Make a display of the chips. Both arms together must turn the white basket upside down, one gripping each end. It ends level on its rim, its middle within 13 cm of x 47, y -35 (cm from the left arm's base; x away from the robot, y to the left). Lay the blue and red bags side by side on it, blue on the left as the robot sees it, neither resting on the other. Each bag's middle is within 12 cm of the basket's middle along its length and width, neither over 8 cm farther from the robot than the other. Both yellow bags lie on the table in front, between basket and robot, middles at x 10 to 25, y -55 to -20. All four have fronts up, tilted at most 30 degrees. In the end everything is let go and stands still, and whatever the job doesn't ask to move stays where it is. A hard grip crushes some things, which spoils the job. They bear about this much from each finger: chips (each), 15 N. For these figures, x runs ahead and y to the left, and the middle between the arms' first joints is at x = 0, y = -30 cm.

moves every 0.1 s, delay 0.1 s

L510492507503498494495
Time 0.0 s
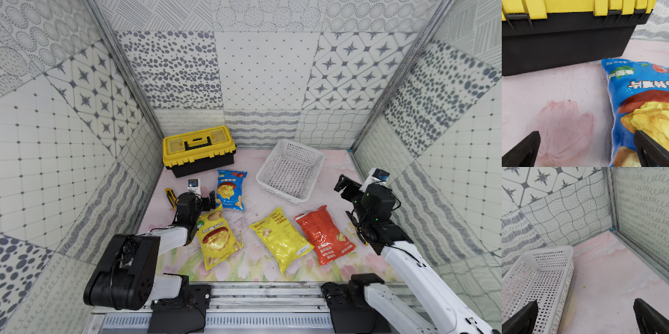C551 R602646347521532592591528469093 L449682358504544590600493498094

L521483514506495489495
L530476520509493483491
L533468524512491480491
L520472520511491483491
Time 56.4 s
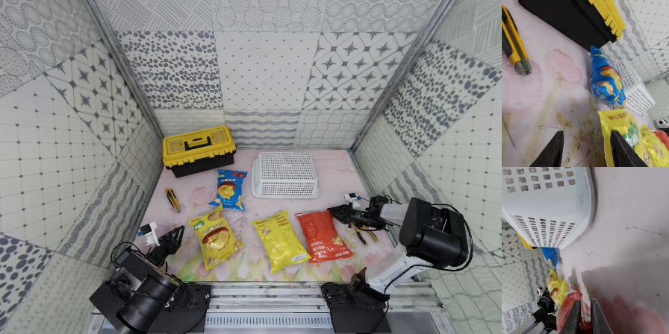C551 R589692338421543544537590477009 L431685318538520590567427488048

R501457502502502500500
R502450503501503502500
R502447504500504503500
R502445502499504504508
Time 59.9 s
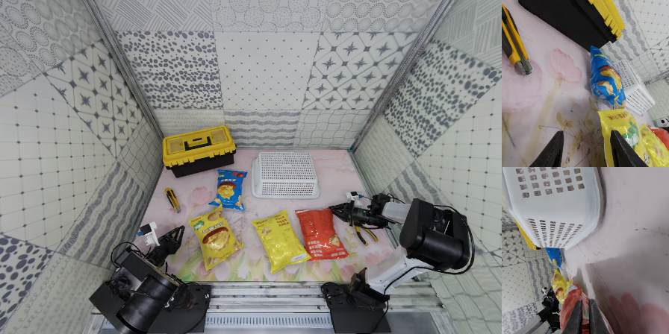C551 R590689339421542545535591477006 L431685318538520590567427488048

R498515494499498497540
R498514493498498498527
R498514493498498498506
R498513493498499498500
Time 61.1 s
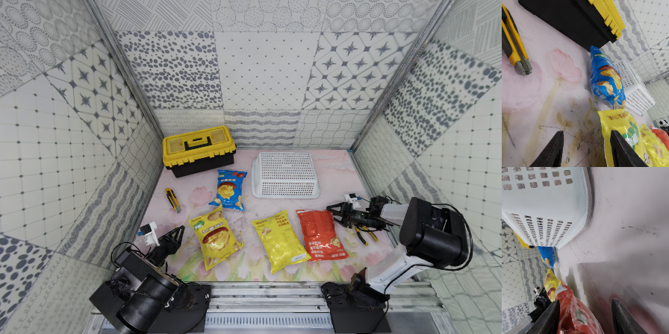C551 R590694337422544544539590478050 L431685318538520590567427488048

R517494493506503492500
R516493493510501490500
R515493492512499489500
R515493491512499488500
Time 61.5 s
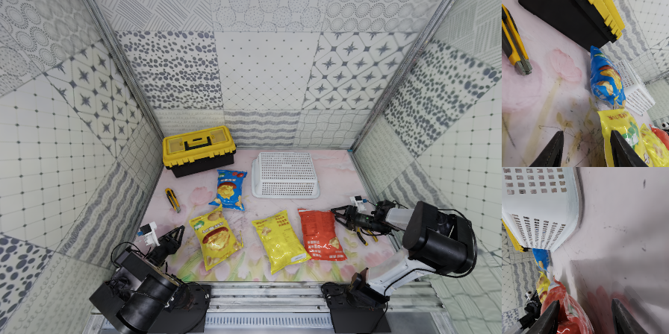C551 R596694335427548549544588481050 L431685318538520590567427488048

R512492494513497488500
R509492494513496488500
R508491495513496488500
R507491495513495488500
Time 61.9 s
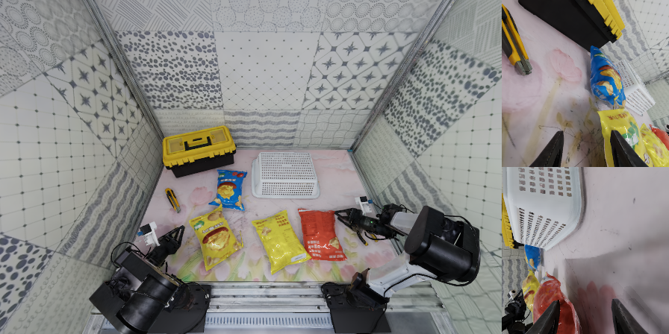C551 R599693333431550553554584492050 L431685318538520590567427488048

R507491496513495487500
R507491496513495487500
R506491496513495488500
R507491496513495488500
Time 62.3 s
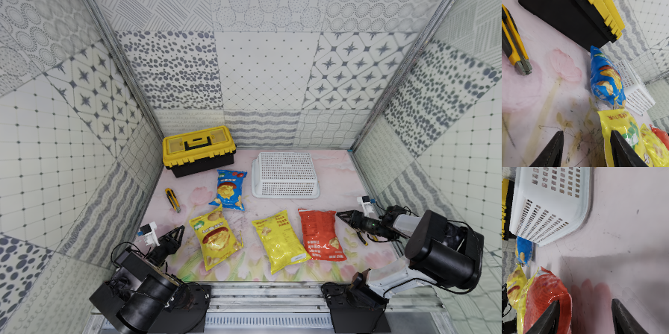C551 R601692332434551555564577505050 L431685318538520590567427488048

R505492498510497491500
R503494498506498494500
R502494499504499497500
R502494500503500498500
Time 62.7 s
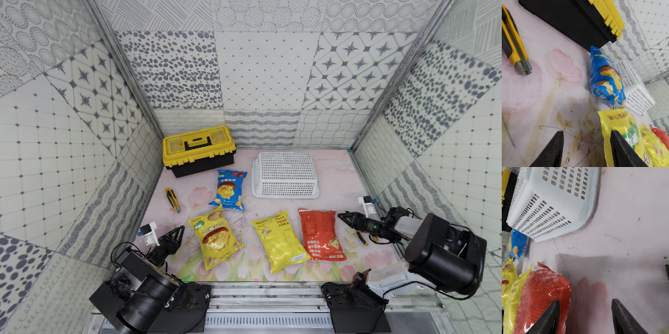C551 R602691331436552557569571513050 L431685318538520590567427488048

R502494500
R502494500
R502495500
R501497500
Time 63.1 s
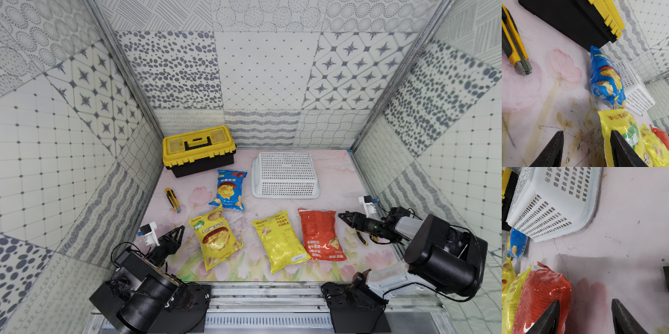C551 R602691331437552558570570514050 L431685318538520590567427488048

hold
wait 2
R498493498502507504500
R497487497504514508500
R495485493505519512500
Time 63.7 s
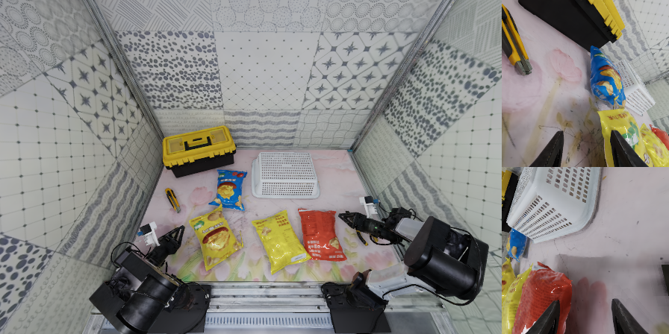C551 R601690328439551561570571511050 L431685318538520590567427488048

R497485497507519513500
R500488501506515511500
R504493504505511507500
R507495505505509503500
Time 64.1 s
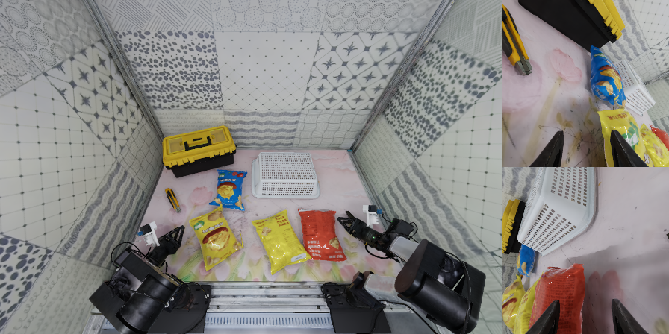C551 R599688325446543572564577502050 L431685318538520590567427488048

R507498503505508501500
R506500501505507500500
R507500502505506498500
R508501502504506497500
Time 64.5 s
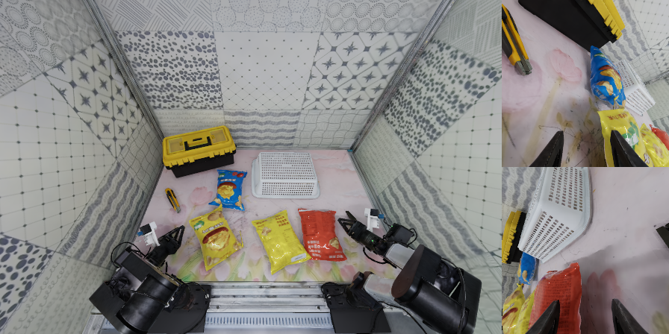C551 R600690324451541577563578499050 L431685318538520590567427488048

R507499503504505497500
R507498505503504497500
R507497506502503498500
R507497506502502498500
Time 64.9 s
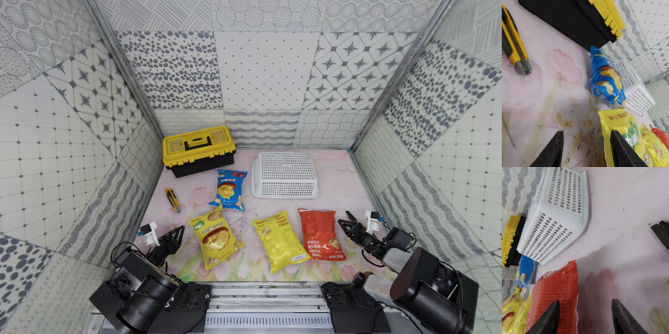C551 R600690324454540579564577499050 L431685318538520590567427488048

R506498505
R506499504
R505499503
R504500502
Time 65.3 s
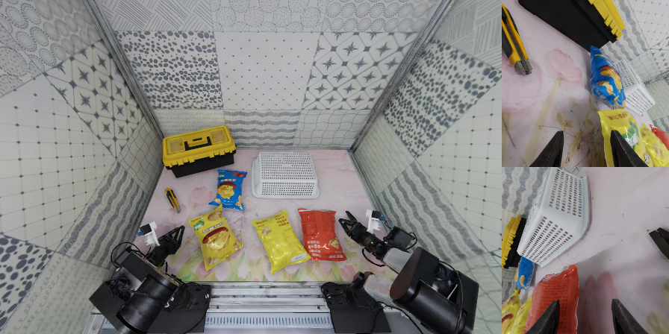C551 R601690324455539580565576499050 L431685318538520590567427488048

R502500502
R501500501
hold
hold
